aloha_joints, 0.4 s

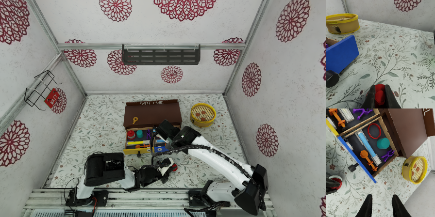R joints 49 73 69 -65 23 -20, 230 -137 214, 55 -1 -84, 76 -42 50, 27. L joints -76 122 35 69 -16 -5, 150 -133 47, 47 -84 -28, -87 -49 0, 14. Camera -139 -87 894, 64 1 -77, 0 -100 -1
[-1.332, 2.124, 0.619, 1.206, -0.276, -0.084, 0.15, 0.858, 1.281, 1.211, -1.138, 0.408, -0.347, 0.29]

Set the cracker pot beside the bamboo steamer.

[-1.296, 1.903, 0.579, 1.025, -0.203, -0.061, 0.00, 0.858, 1.281, 1.211, -1.138, 0.408, -0.347, 0.31]
